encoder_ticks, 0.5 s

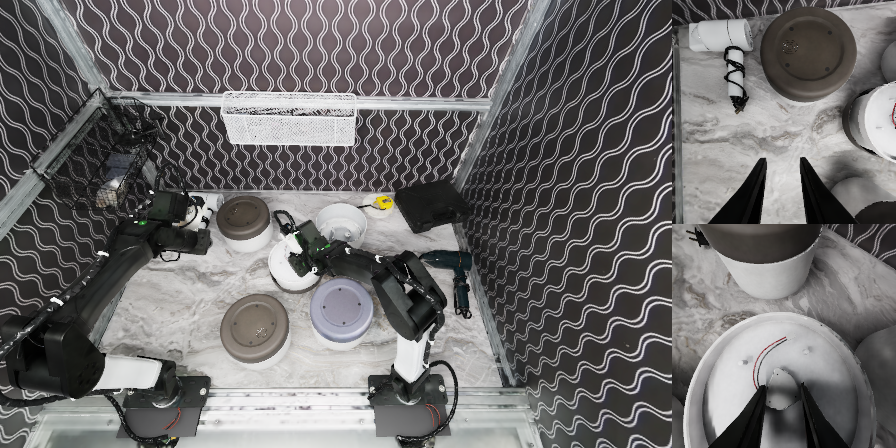R joints 40 103 65 -14 -1 -4, 351 -6 82, 46 41 -78, 70 -72 3, 35. L joints -9 78 67 -47 0 -1, 340 251 183, 51 -7 -86, -13 -99 0, 34. Camera -153 -94 885, 62 -3 -78, -1 -100 3
2502,3220,2787,1891,2038,1999,35,1942,2937,2809,1511,2045,2036,34

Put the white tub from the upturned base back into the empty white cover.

2494,3163,2952,1672,2012,2009,22,1942,2937,2809,1511,2045,2036,34
